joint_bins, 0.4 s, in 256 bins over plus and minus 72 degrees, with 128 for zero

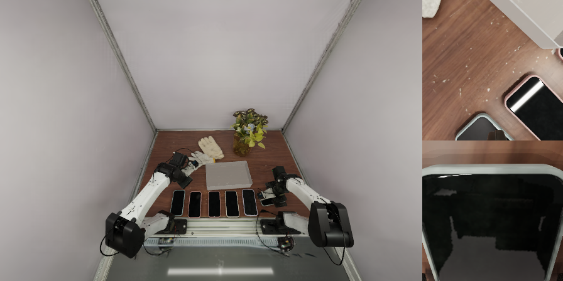R joints -1 69 31 -52 1 -100, 155 -307 19, -1 -2 -100, 99 17 -1, 94. L joints -20 65 53 -61 8 24, 210 205 140, 23 -23 -95, -71 -70 0, 0. Camera -132 59 893, 65 1 -76, 0 -100 -1

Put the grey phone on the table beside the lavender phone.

128 128 128 128 128 128 255 128 128 128 128 128 128 0
